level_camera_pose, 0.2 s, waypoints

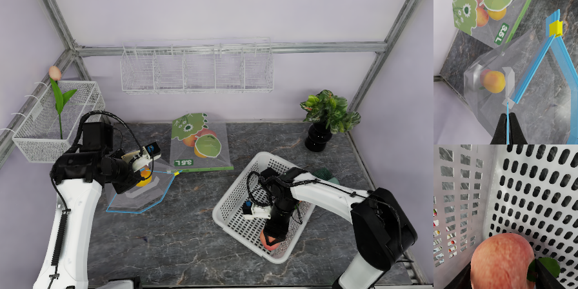R 177 819 299, -16 94 -31, 34 35 88, 64. L -234 604 400, 16 85 51, 52 37 -77, 1. Camera 872, 0 77 64, 100 0 0
R544705325484594469534535588064 L441651350516585551552537423001

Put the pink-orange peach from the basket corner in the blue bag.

R544706325484593468535536586048 L441651350516585551552537423000
